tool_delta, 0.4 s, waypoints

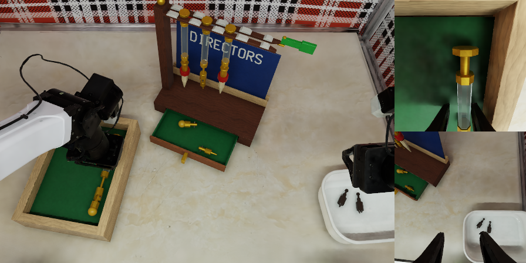R 291 502 227, -8 80 59, 99 3 10, 42. L -188 695 292, 1 100 7, 99 0 -17, 24. Camera 755, 2 88 47, 100 -3 0

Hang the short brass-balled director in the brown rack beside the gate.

R500500500500500500499 L504501504500501500499
